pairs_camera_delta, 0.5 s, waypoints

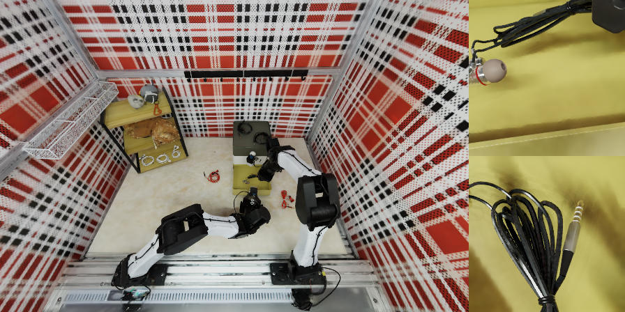R 139 110 835, -25 50 83, 52 -65 55, 16. L 88 203 821, 15 -49 86, 99 13 -10, 28. Camera 794, -1 -64 -77

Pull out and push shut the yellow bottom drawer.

R: position x=-4 y=+12 z=+14 rotation rx=+0.1 ry=-0.1 rz=-0.7 grip=-16 | L: position x=-1 y=-2 z=+1 rotation rx=+0.0 ry=-0.3 rz=+0.0 grip=-28
